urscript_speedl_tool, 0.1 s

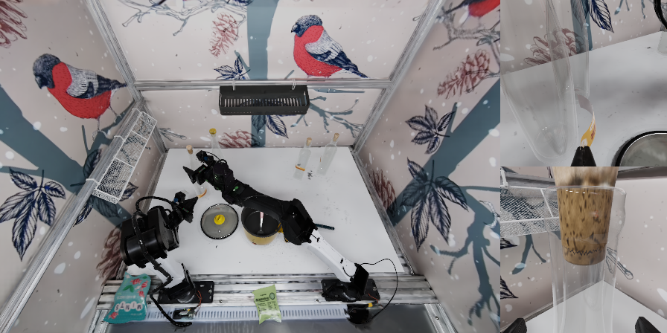R -238 647 559, -78 -4 62, 62 0 78, 81. L -241 778 458, 53 15 84, 84 5 -54, 1. Camera 879, 0 77 64, 100 0 0

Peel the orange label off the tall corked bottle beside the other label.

speedl(in_tool([0.013, 0.001, -0.059, -0.01, 0.07, -0.01]), a=5) # right
rq_move(34) # right
speedl(in_tool([-0.004, -0.022, -0.108, 0.22, -0.32, -0.05]), a=5) # left
rq_move(255) # left
